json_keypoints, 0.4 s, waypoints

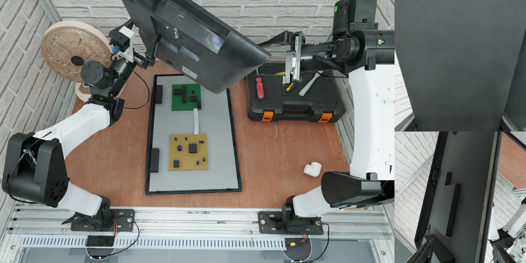R 287 -154 428, 30 88 -37, -73 -4 -69, 59. L 422 140 411, 73 -52 43, -40 -85 -35, 73. Camera -136 -18 824, 50 2 -86, 2 -100 -1
{"right": {"points": [250.5, -260.0, 472.4, 315.2, -152.8, 455.4, 257.9, -156.0, 401.1]}, "left": {"points": [333.9, 202.2, 358.5, 403.8, 100.3, 394.3, 440.4, 178.9, 426.9]}}

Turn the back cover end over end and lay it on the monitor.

{"right": {"points": [251.4, -260.2, 471.5, 315.1, -152.1, 455.6, 255.1, -154.5, 402.0]}, "left": {"points": [317.4, 211.0, 390.7, 386.7, 131.3, 453.4, 403.1, 176.8, 471.6]}}
